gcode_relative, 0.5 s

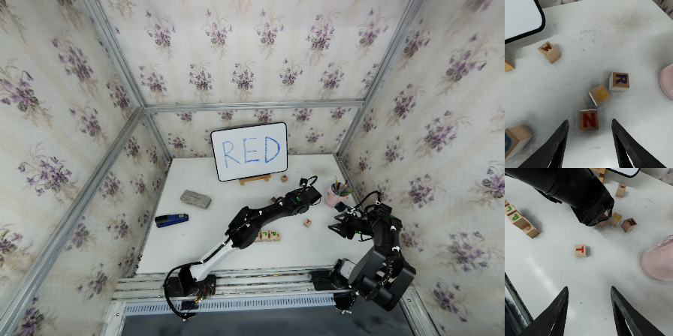R 206 -323 119, 49 51 -70, 71 -70 -1, 51. L 373 -207 61, 66 -20 -72, -30 -95 -1, 52. Camera -141 53 910, 66 -2 -76, -4 -100 0

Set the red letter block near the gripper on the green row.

T1 G91 G1 X0.0 Y0.0 Z0.0 A0.0 B0.0 C0.0 S52.0
T2 G91 G1 X0.6 Y-0.9 Z-22.0 A-0.2 B0.0 C0.6 S52.2
